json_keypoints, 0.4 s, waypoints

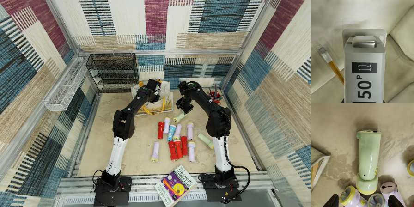R 434 -142 107, 8 8 -99, -78 -62 -11, 60. L 554 52 115, 53 -24 -81, -52 -85 -8, 32. Camera -117 58 880, 63 -1 -78, -3 -100 -2
{"right": {"points": [424.4, -151.7, 226.5, 464.6, -117.0, 111.8, 402.8, -166.6, 102.8]}, "left": {"points": [490.3, 81.1, 213.0, 540.4, 30.0, 113.2, 567.1, 74.0, 117.5]}}

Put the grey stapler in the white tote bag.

{"right": {"points": [424.5, -151.5, 226.6, 464.8, -117.0, 111.8, 402.7, -166.6, 102.9]}, "left": {"points": [489.2, 81.3, 216.3, 547.7, 44.5, 117.7, 558.0, 61.6, 119.5]}}
